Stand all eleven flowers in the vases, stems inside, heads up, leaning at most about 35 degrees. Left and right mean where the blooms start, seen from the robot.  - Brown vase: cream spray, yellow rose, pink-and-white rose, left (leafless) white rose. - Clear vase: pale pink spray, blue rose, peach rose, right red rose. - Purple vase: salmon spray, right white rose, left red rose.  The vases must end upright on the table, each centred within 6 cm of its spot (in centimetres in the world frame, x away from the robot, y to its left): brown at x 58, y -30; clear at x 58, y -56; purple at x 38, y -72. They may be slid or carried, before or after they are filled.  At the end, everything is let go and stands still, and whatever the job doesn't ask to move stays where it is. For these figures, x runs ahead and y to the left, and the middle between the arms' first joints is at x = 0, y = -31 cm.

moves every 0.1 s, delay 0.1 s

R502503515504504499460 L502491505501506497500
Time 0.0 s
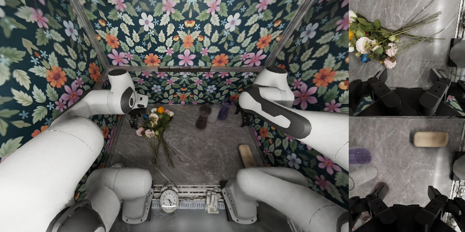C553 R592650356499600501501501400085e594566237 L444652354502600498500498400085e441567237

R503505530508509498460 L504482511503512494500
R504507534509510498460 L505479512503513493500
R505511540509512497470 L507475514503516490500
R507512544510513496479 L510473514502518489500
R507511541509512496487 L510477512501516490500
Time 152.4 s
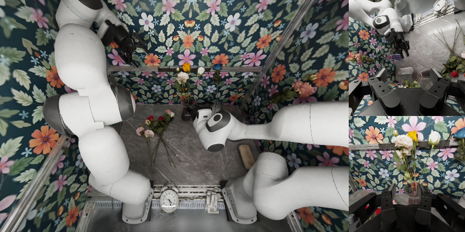C553 R524642380481526595598507517046e614560269 L460580395564570469427568500085e440567309

R499501502
hold
hold
hold
hold
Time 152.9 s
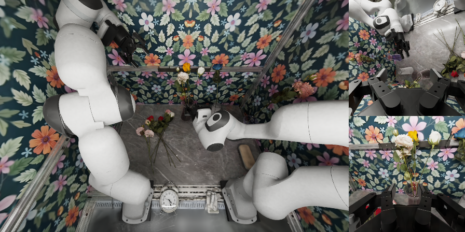C553 R523643381482526595598506517046e613560269 L460580395564570469427568500085e440567309

hold
R500499501e500500500
R500497505500502501500e497499501
R500494512500504500500e492498503
R501490520500507499500e485497506
R501487528500510496500e478495509
R501485535500513494500e471494512
R500484540500515493500e464494515
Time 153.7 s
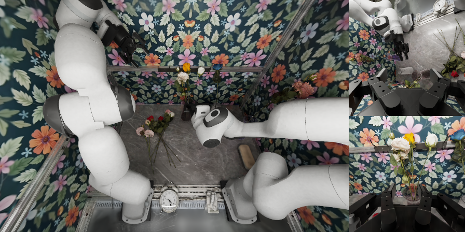C553 R523639386488526596599507510046e610560271 L460580395564570469427568500085e440567309

R498485544499517492500e457495518
R497487546497518491500e452496521
R495490547495518491500e448498525
R492494547493519491500e445501528
R490499546491519491500e443504531
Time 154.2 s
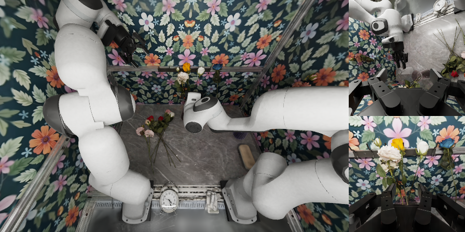C553 R523634400511530595599501489046e597558277 L460580395564570469427568500085e440567309

R486506543488519491500e441508534
R482513539486518492500e440512537
R479521535483517493500e441517540
R475528531480516494500e442522541
R472535526477515495500e443526542
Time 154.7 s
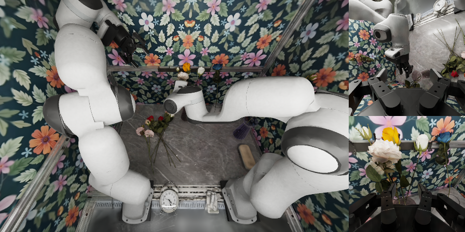C553 R518637411534545583594490467046e579561288 L460580395564570469427568500085e440567309

R468542520475513496500e445531543
R464547515473511498500e448535544
R461552509471509500500e452538544
R458555504469506502500e456541543
R456556499468504503500e460544542
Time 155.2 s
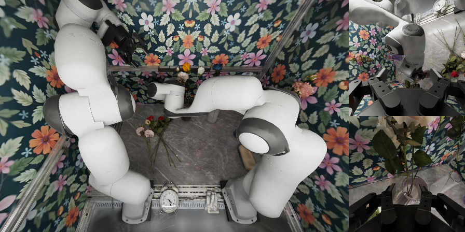C553 R506655413545569557588477458046e561571301 L460580395564570469427568500085e440567309

R454555495468502505500e464545540
R453553491469500507500e468546538
R453549489470499509500e472546536
R455544487471498510500e477545533
R457539487473497511500e480544530
